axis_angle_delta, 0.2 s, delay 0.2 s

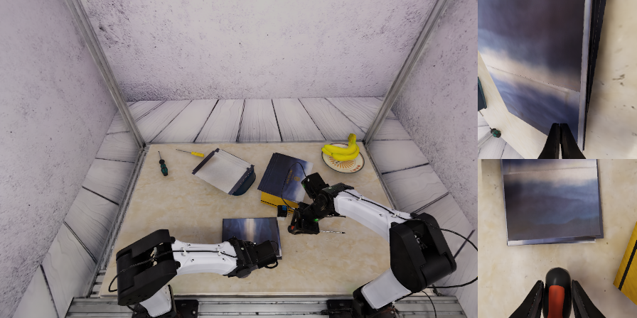R 252 -128 71, -1 42 -91, 100 -6 -4, 29. L 181 76 34, 53 7 -85, -85 6 -53, 0. Camera -130 58 880, 66 1 -75, 0 -100 -2

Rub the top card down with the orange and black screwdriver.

right position: -0.1 -3.4 -1.5; rotation: 0.88 -0.46 -0.12 7.2; gripper: 0.0
left position: 2.7 -1.7 7.8; rotation: -0.86 0.20 0.48 28.2
